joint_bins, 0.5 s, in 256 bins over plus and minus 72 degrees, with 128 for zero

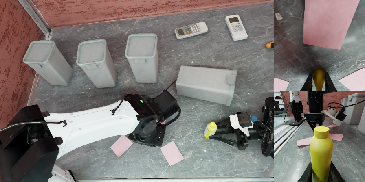R joints 7 121 17 71 -84 -32, 209 -111 36, -5 100 -7, 100 5 -1, 29. L joints -50 99 57 -48 1 -39, 182 85 16, 0 0 -100, -19 -98 0, 19. Camera 8 4 697, 46 18 -87, 8 -98 -16

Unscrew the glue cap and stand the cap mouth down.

128 127 128 126 128 127 156 128 128 128 128 128 128 16
